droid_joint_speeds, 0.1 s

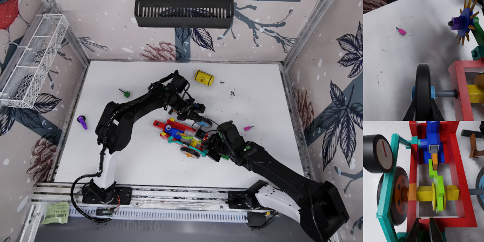R joints 37 63 31 -20 -16 -25, 201 -96 89, 32 59 -74, 91 -40 7, 12. L joints -35 125 98 -39 49 71, 329 -77 94, -20 -76 -62, -91 37 -16, 16. Camera -100 -22 908, 45 3 -89, 4 -100 -1

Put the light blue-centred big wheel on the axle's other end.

[0.00, 0.00, 0.00, 0.00, 0.01, 0.00, 1.00, 0.00, -0.01, -0.01, -0.05, 0.00, 0.00, 1.00]
